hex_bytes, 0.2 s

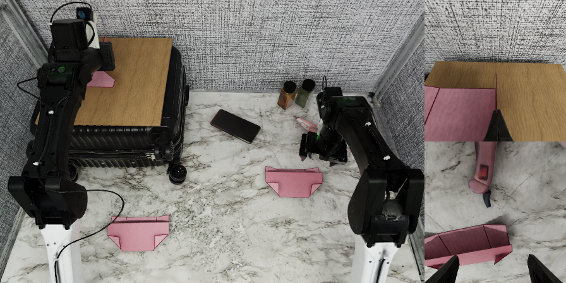R 298 783 427, 1 100 1, 97 -1 -25, 77. L -308 560 651, 0 48 88, 100 -1 0, 0. Camera 862, -1 85 53, 100 1 0

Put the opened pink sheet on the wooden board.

8008008008008008002897407E98778057F17FFFFF
